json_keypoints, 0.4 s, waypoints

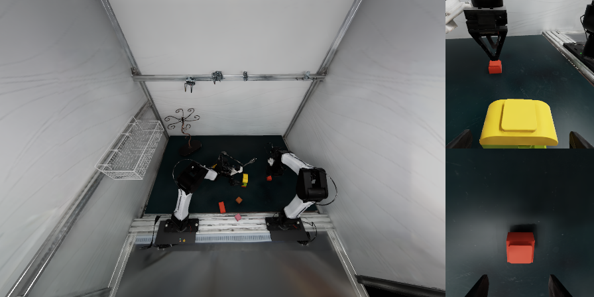R 296 -298 64, 0 1 -100, -4 -100 -1, 55. L 273 -83 79, -19 -95 -26, -98 20 2, 92. Camera -133 65 886, 64 -1 -77, -2 -100 0
{"right": {"points": [296.5, -298.9, 184.2, 297.9, -260.7, 64.4, 294.8, -335.9, 64.0]}, "left": {"points": [295.9, 30.2, 109.7, 217.7, -72.5, 80.1, 327.3, -94.3, 77.5]}}

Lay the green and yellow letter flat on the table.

{"right": {"points": [295.9, -299.3, 184.0, 298.1, -261.3, 64.1, 295.0, -336.9, 63.9]}, "left": {"points": [291.4, 16.2, 110.8, 216.4, -88.6, 79.5, 328.0, -107.2, 78.8]}}
